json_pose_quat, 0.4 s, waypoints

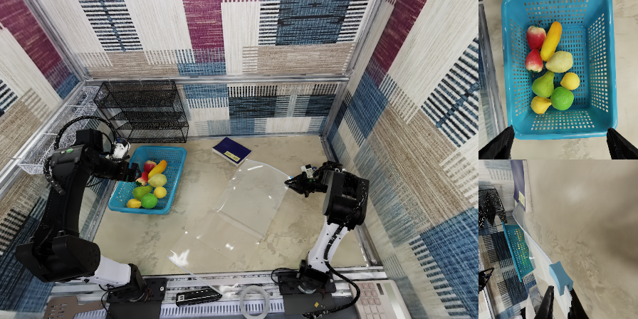R 386 -301 59, 39 78 -49, -28 -40 -87, 13. L 343 339 251, 40 -7 -91, -18 -98 0, 92. Camera -110 -75 883, 62 -1 -79, -4 -100 -2
{"right": {"position": [0.386, -0.301, 0.059], "rotation": [0.497, -0.831, 0.227, -0.101], "gripper": 0.013}, "left": {"position": [0.343, 0.339, 0.251], "rotation": [0.019, 0.974, -0.086, 0.209], "gripper": 0.092}}

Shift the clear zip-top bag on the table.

{"right": {"position": [0.389, -0.299, 0.037], "rotation": [0.488, -0.839, 0.213, -0.108], "gripper": 0.001}, "left": {"position": [0.342, 0.339, 0.251]}}
